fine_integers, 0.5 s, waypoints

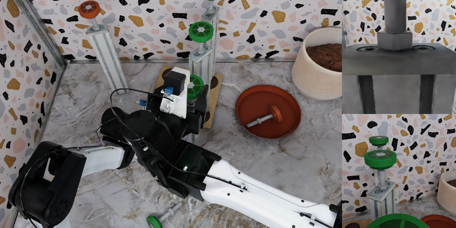R 353 7 377, 94 -34 -4, -34 -94 0, 58. L 352 7 249, 8 -98 16, -100 -9 0, 61. Camera 0 -10 853, 51 10 -85, 6 -100 -8
35262,673,37716,20710,-3636,19910,5794,35242,725,24904,11433,-10529,13523,6061

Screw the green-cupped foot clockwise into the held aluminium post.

35083,680,37717,20677,-3580,19853,8798,35292,715,24901,11378,-10604,13537,2002
